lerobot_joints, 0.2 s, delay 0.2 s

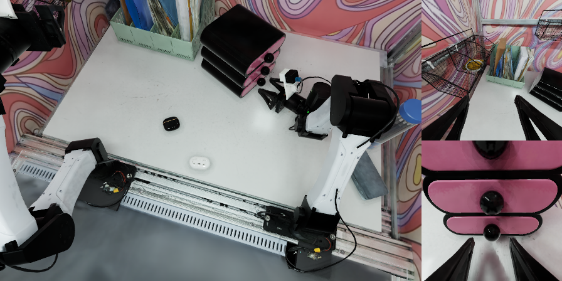R joints 5 133 48 70 -57 -11, 429 -125 34, 46 88 -13, 88 -47 -1, 55. L joints 26 35 68 -50 11 3, 198 362 387, 93 23 -27, 24 -97 0, 72. Camera -96 -66 696, 38 10 -92, 28 -96 0
{"right_j1.pos": 5.3, "right_j2.pos": 132.5, "right_j3.pos": 48.1, "right_j4.pos": 70.4, "right_j5.pos": -56.6, "right_j6.pos": -10.9, "right_grip.pos": 57, "left_j1.pos": 25.9, "left_j2.pos": 35.1, "left_j3.pos": 68.4, "left_j4.pos": -49.7, "left_j5.pos": 11.4, "left_j6.pos": 3.2, "left_grip.pos": 75}

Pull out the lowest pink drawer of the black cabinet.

{"right_j1.pos": 8.6, "right_j2.pos": 134.2, "right_j3.pos": 52.3, "right_j4.pos": 68.8, "right_j5.pos": -53.0, "right_j6.pos": -9.4, "right_grip.pos": 24, "left_j1.pos": 25.9, "left_j2.pos": 35.1, "left_j3.pos": 68.4, "left_j4.pos": -49.7, "left_j5.pos": 11.4, "left_j6.pos": 3.2, "left_grip.pos": 75}
